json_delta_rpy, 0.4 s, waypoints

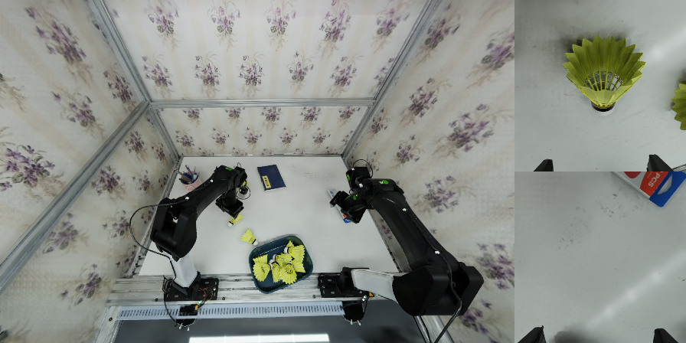R 248 -308 164, 19 0 -98, -70 -70 -13, 67. L 277 168 100, -12 9 -99, -59 -81 0, 58. Camera -58 53 791, 65 -2 -76, -2 -100 1

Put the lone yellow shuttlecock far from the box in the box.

{"right": {"position": {"x": 0.0, "y": -0.2, "z": 0.0}, "grip": 0.76}, "left": {"position": {"x": -9.4, "y": 3.4, "z": -79.5}, "rotation": {"roll": 0.0, "pitch": -0.2, "yaw": 0.0}, "grip": 0.64}}
